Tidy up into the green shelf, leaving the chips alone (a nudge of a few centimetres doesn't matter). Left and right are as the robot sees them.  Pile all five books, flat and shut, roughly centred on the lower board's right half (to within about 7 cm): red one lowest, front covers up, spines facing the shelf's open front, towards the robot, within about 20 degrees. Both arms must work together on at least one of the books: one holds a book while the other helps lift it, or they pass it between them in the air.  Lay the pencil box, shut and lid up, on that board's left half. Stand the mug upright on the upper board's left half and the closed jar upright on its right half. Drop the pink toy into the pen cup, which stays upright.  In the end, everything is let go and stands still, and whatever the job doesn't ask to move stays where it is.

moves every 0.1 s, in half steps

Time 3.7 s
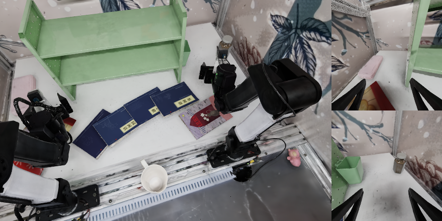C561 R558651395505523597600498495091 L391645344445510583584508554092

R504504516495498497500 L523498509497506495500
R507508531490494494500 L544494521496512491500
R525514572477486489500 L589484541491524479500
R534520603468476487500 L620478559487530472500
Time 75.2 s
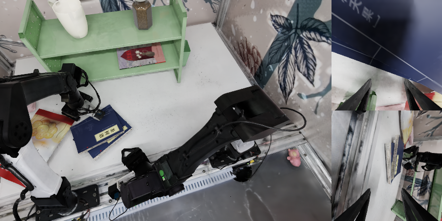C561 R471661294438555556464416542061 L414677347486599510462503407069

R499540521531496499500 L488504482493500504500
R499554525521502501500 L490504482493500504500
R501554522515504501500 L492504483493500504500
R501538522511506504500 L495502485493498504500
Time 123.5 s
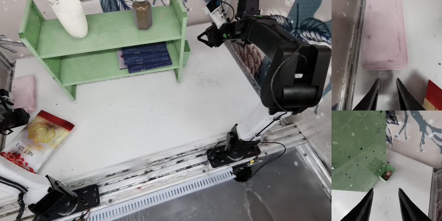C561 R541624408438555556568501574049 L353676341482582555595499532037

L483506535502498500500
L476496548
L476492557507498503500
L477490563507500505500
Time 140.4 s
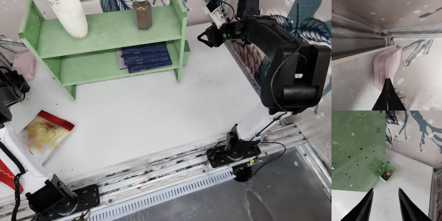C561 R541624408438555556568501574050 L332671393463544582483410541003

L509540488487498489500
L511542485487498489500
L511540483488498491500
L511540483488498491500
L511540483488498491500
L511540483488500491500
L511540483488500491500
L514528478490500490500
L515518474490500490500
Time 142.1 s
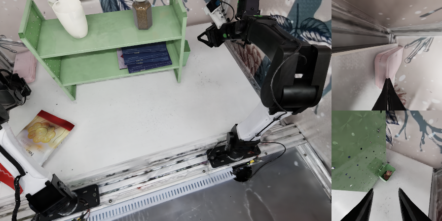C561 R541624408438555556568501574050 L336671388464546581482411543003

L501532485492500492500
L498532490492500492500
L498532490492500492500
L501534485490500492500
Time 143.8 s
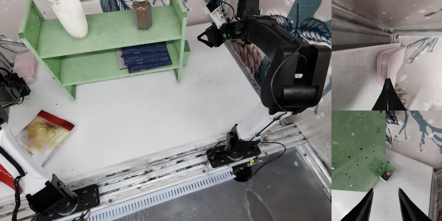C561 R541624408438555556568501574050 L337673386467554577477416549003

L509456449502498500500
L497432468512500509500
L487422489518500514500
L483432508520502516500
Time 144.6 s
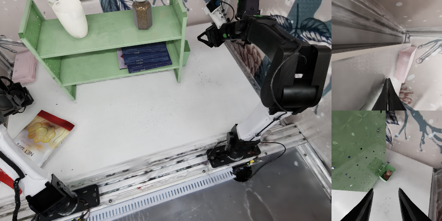C561 R541624408438555556568501574050 L340678378468558575475418552003

L485462516515500513500
L487462513515500511500
L487462513512500509500
L487462513512500509500
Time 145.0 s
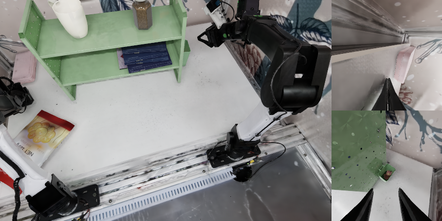C561 R541624408438555556568501574050 L339678379468557576475418551003

L487462513512500509500
L489464513512500509500
L488464511512500509500
L488464511510500508500
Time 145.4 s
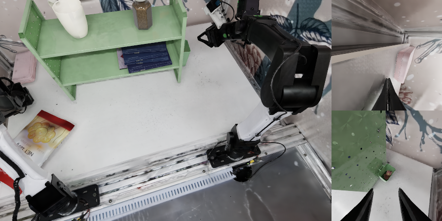C561 R541624408438555556568501574050 L339678379467556576476417550003

L488464511510500508500
L491466512510502506500
L492470512508502506500
L496474509505502505500
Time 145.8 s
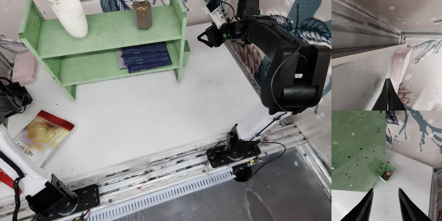C561 R541624408438555556568501574050 L338676379466553577477415548003

L495478507
L497482507
L497482507
L497482505
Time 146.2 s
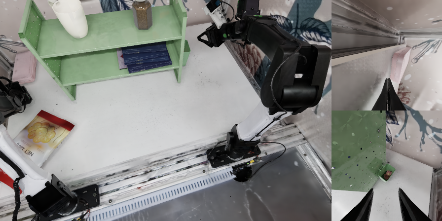C561 R541624408438555556568501574050 L338676379465553578478415548003

L499484504
L500488502
L500488502
L500490502
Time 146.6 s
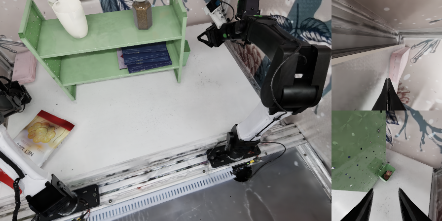C561 R541624408438555556568501574050 L337675380465552578479415547003

L500494502
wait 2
L502504500
hold
L500510502
L499516504
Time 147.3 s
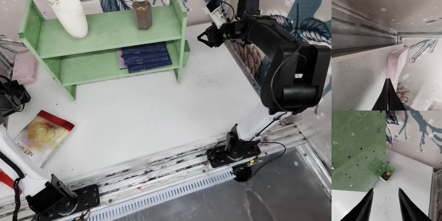C561 R541624408438555556568501574050 L337673380465551579479414547003

L498522509500498498500
L498528511
L499534515
L497542513497498495500
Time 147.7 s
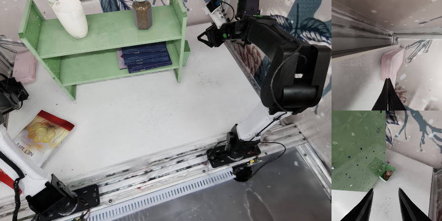C561 R541624408438555556568501574050 L335670382464548580481412544003

L499550515494498493500
L503556514492498492500
L505556513491498490500
L507558513491498490500
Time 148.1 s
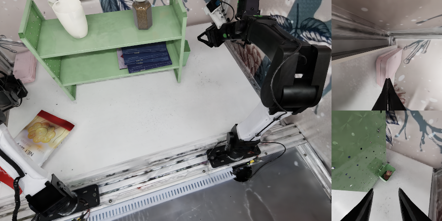C561 R541624408438555556568501574050 L334669386464547581482412543003

L507558511491498490500
L507560511490498490500
L506562509490498490500
L507560511490496490500
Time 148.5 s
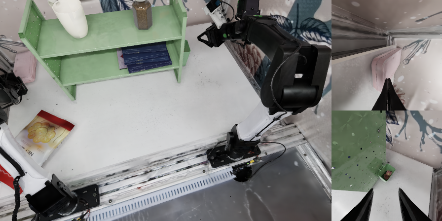C561 R541624408438555556568501574050 L333669389464546581483411543003

L506562509490496490500
L506562509490496490500
L507562503490496490500
L507562496490496490500
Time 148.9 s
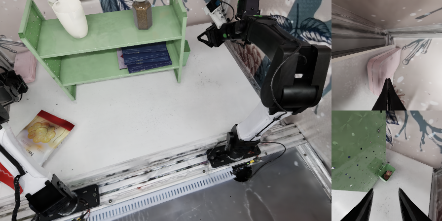C561 R541624408438555556568501574050 L333669391465546581483411543003

L509564494490496490500
L507562494490496490500
L507562494490496490500
L507560494490496490500
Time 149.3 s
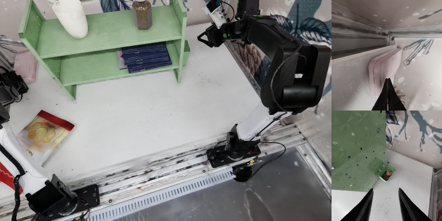C561 R541624408438555556568501574050 L333670391465547581482412544003

L508554492492496492500
L510546491492498492500
L510544490490498494500
L509542488490498492500
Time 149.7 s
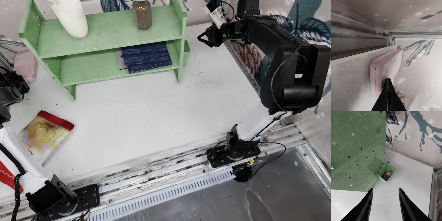C561 R541624408438555556568501574050 L332671392464546581481411542003

L511544487490500492500
L511542485490500492500
L511540485488500492500
L511540485488500492500
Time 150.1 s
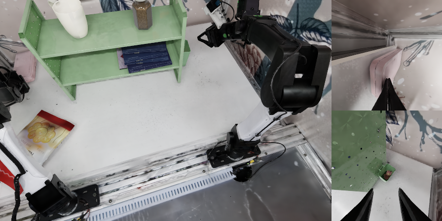C561 R541624408438555556568501574050 L332671392463546581481411542003

L511538485488500492500
L509524488490500492500
L509510488490500494500
L510490490490500494500
L508470490492500494500
L510460481492500494500
L512450473495500495500
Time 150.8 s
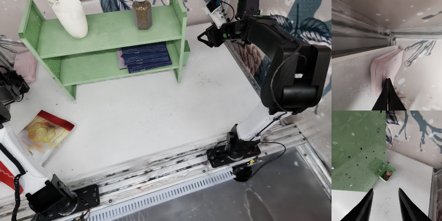C561 R541624408438555556568501574050 L333671391464549579479413545003

L518452453495502497500
L519458438
L514468445
L503478460505502505500
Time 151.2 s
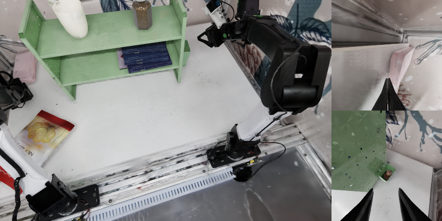C561 R541624408438555556568501574050 L339677381468559574473419552003

L486460493515502513500
L480456511518502514500
L478464513516502515500
L477472517515502513500
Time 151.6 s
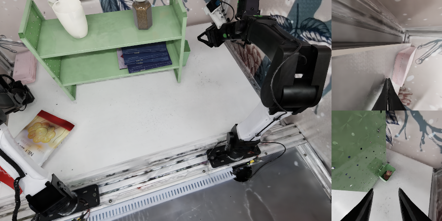C561 R541624408438555556568501574050 L339678381467557575474418551003

L477478517513502511500
L480484519510502510500
L483484514508502508500
L487484507506502507500
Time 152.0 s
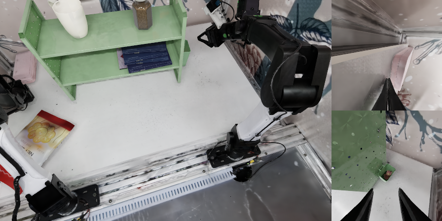C561 R541624408438555556568501574050 L338678383466554577476416548003

L488484503505502505500
L490484502503502505500
L490484502503502505500
L492484502503502505500
L490484502503502505500
L492484502503502505500
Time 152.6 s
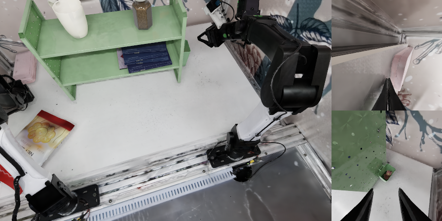C561 R541624408438555556568501574050 L338678383466553578477415548003

L492484502
L492484502
L492484502
L492486502
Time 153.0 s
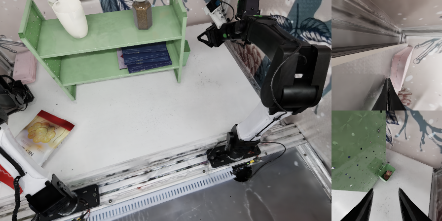C561 R541624408438555556568501574050 L338678383467553578478415548003

L492486502
L495486503
L495486503
L497486505
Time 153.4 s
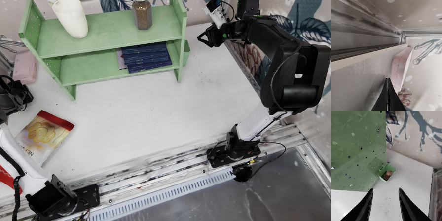C561 R541624408438555556568501574050 L337678383466553578478415548003

L497486507
L497486507
L497486505
L497488507
L497488505
L497488505
L497488505
L497488505
L499488504
L499490504
L498492502
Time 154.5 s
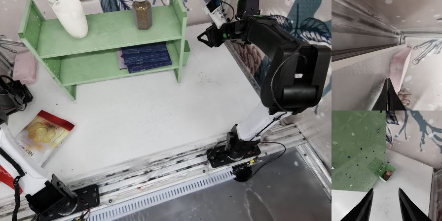C561 R541624408438555556568501574050 L337677383466552578478415548003

L501492504
L500494502
L500496502
L500496500
L499498506
L498502511
L497506513
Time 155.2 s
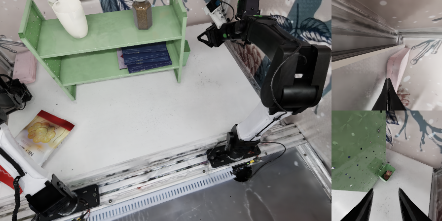C561 R541624408438555556568501574050 L336675384465551579479414546003

L496516511
L500526510
L503536512494500493500
L505540511494500493500
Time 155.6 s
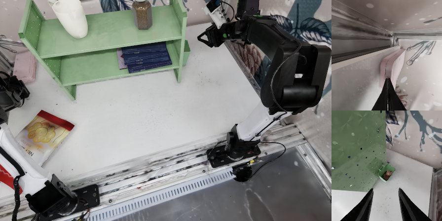C561 R541624408438555556568501574050 L333673387464548580481412544003

L507542513494500491500
L509544510492500492500
L509544510492500492500
L510544508491500490500
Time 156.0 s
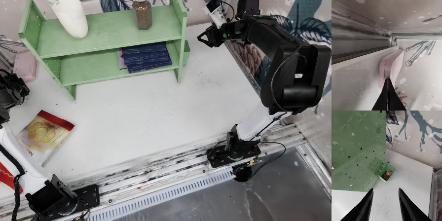C561 R541624408438555556568501574050 L332672390463547580482412543003

L510544508490500490500
L512546506490500490500
L510544506490500490500
L513546501491500490500
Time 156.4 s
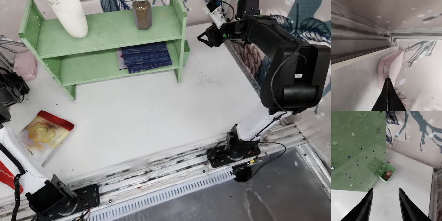C561 R541624408438555556568501574050 L332672391463547580481412544003

L512546499491500490500
L512546499492500492500
L514546499492500492500
L512546499492500492500
L512546499492500492500
L512546499492500492500
L512546499492500492500
L514546497492500492500
L515544495492500492500
L515544493492500492500
L516544490492500492500
L516544490492500492500
L516544490492500492500
L516544490492500492500
L516544490492500492500
L516544490492500492500
L516544490492500492500
L516546490492500492500
L516544490492500492500
L516544490492500492500
L516544490492500492500
L519542483492500492500
L521540477492500492500
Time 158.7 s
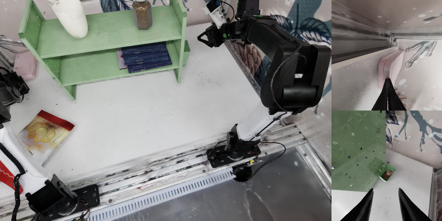C561 R541624408438555556568501574050 L332672391463547580481412543003

L522538470492500492500
L525536464490500492500
L521536466490500490500
L520536473490500490500
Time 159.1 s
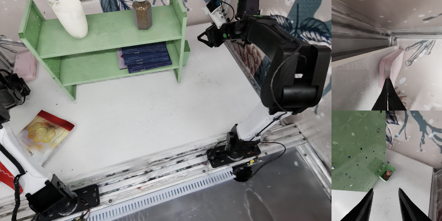C561 R541624408438555556568501574050 L333673389463547580481412543003

L518534480490502490500
L513524487492502492500
L512520489492502494500
L512518489494502493500
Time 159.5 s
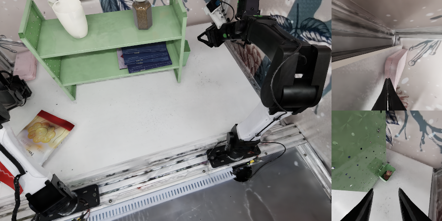C561 R541624408438555556568501574050 L334675388464550579480413545003

L510516490495502495500
L508510492
L503502497
L502496500
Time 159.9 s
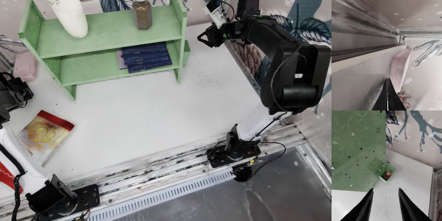C561 R541624408438555556568501574050 L335678387465553578478415548003

L500492502
L498492502
L498492500
L498492502
L498492500
L498494500
hold
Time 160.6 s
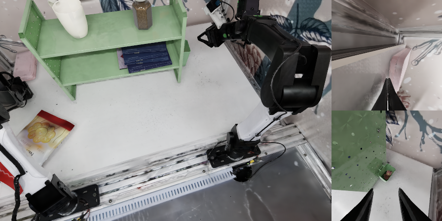C561 R541624408438555556568501574050 L335677387466552578478415547003

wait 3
L497508505
L496514509
L496514511
L495514513
L494516518
L494522518
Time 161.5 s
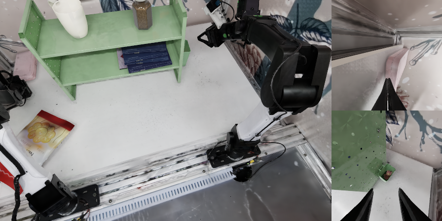C561 R541624408438555556568501574050 L334675388465550579479413546003

L496530517
L499540513495498495500
L502546510493498495500
L502546508492498494500
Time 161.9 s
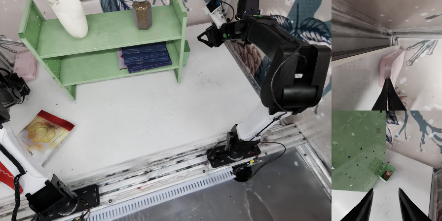C561 R541624408438555556568501574050 L333673390464548580480413544003

L502546510492498494500
L504546507494498493500
L505546505494498493500
L507548505494498493500
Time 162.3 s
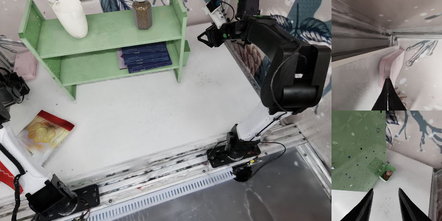C561 R541624408438555556568501574050 L333672391464549580480413544003

L507548505494498493500
L507548505494498493500
L507542503495500495500
L504524501
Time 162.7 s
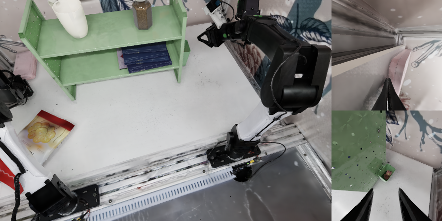C561 R541624408438555556568501574050 L334678391466551579478414546003

hold
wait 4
L498502502
L497504505
L497504507
